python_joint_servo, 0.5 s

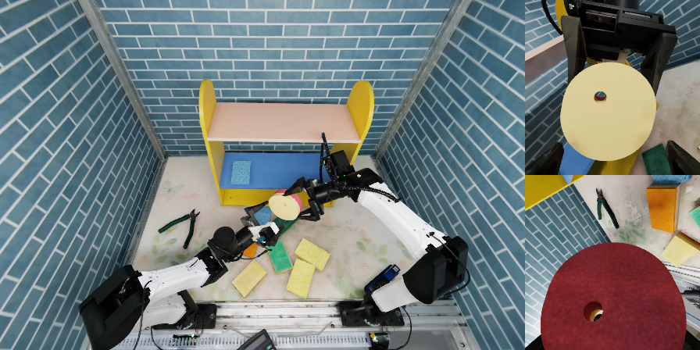R joints 24 88 82 -54 -54 68, 264 -39 276, -6 86 -51, -51 -46 -73, 83. L joints -48 69 21 50 2 37, 243 18 245, 63 -77 4, -60 -52 -61, 93. Camera -118 59 894, 63 -1 -77, -1 -100 0
right.servo_j([0.412, 1.541, 1.435, -0.941, -0.941, 1.179])
right.gripper.move(0.083)
left.servo_j([-0.836, 1.201, 0.373, 0.877, 0.042, 0.650])
left.gripper.move(0.093)

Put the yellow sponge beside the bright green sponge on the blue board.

right.servo_j([0.402, 1.374, 1.472, -0.955, -0.703, 1.045])
right.gripper.move(0.042)
left.servo_j([-1.228, 1.260, 0.387, 0.618, -0.562, 0.253])
left.gripper.move(0.094)
